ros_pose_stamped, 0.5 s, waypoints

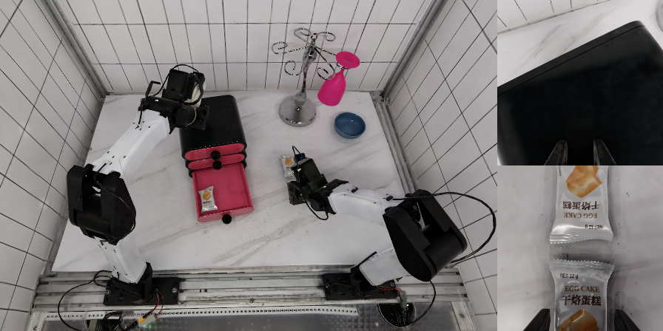R 298 -161 28, 51 9 -86, 17 -98 0, 50. L 469 150 200, 60 -19 -78, -31 -95 0, 22. Camera -109 22 884, 50 -2 -86, -3 -100 1
right_pose: {position: {x: 0.2977, y: -0.1614, z: 0.0282}, orientation: {x: -0.960, y: -0.084, z: -0.267, w: 0.023}}
right_gripper: {position: 0.0503}
left_pose: {position: {x: 0.4694, y: 0.1497, z: 0.2005}, orientation: {x: 0.931, y: -0.147, z: 0.330, w: 0.051}}
left_gripper: {position: 0.0222}

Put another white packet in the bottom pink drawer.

right_pose: {position: {x: 0.2980, y: -0.1613, z: 0.0115}, orientation: {x: -0.961, y: -0.085, z: -0.262, w: 0.021}}
right_gripper: {position: 0.0516}
left_pose: {position: {x: 0.4638, y: 0.1495, z: 0.1780}, orientation: {x: 0.940, y: -0.152, z: 0.300, w: 0.048}}
left_gripper: {position: 0.0217}
